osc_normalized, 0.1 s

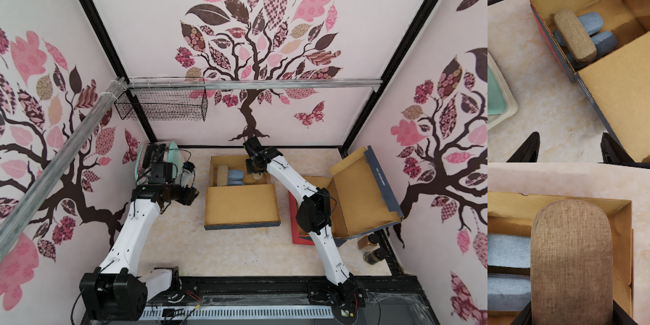R 492 -6 138, 51 7 -86, 16 -99 2, 54. L 310 263 202, 55 -27 -79, -43 -90 1, 54. Camera -102 31 887, 64 2 -77, 4 -100 0

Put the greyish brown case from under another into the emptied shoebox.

[0.003, 0.000, -0.006, -0.001, 0.003, 0.001, 0.01, 0.000, 0.000, 0.000, 0.000, 0.000, 0.000, -0.17]
